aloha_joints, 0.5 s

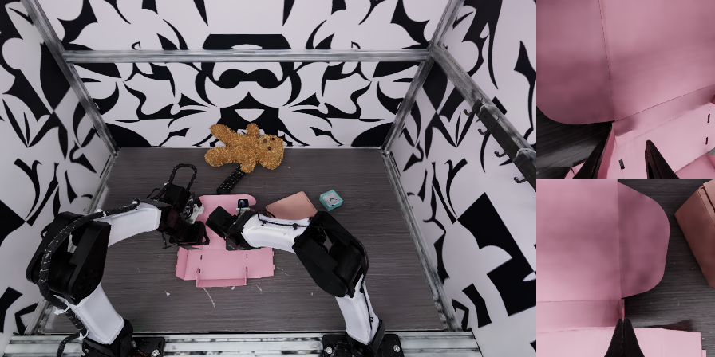R joints 54 117 79 -36 23 50, 310 3 43, 46 -4 -89, 0 -100 4, 1. L joints -19 100 56 -30 19 -12, 306 146 32, 10 -38 -92, -16 -92 36, 37. Camera -120 -52 878, 63 -2 -78, -1 -100 1
[-0.327, 1.751, 0.969, -0.523, 0.337, -0.208, 0.39, 0.937, 2.037, 1.375, -0.632, 0.402, 0.865, 0.01]

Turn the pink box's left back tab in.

[-0.357, 1.713, 1.006, -0.597, 0.159, -0.279, 0.33, 0.937, 2.038, 1.371, -0.602, 0.393, 0.868, 0.00]
